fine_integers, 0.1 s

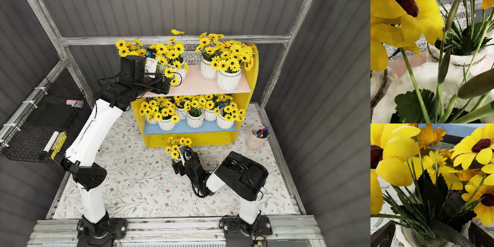R 314 -30 63, 81 43 -39, 47 -88 1, 92. L 469 44 446, 84 -37 -39, -41 -91 -1, 89. Camera -123 -58 879, 63 0 -78, -1 -100 -2
31377,-2989,6304,-23461,-6001,-15605,9163,46898,4353,44592,23879,-5156,15934,8859

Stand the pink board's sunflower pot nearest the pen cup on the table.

29236,-4395,13306,-23411,-5700,-15838,9180,42486,6424,48202,23619,-4971,16280,7237
